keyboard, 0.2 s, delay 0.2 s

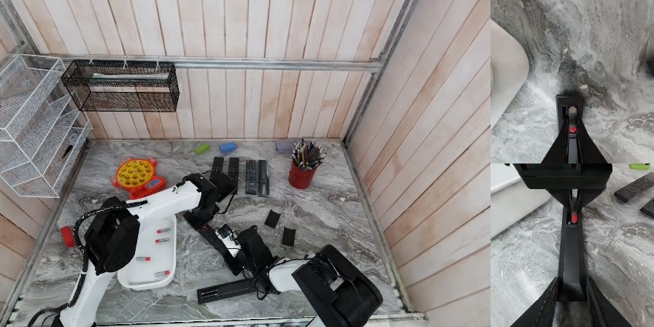R -31 858 352, -57 64 51, 67 0 74, 40. L -125 844 443, -17 97 17, 67 -1 74, 9. Camera 879, 3 77 64, 100 -3 0

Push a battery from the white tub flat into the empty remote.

R> x12 L> f2 k1 x9
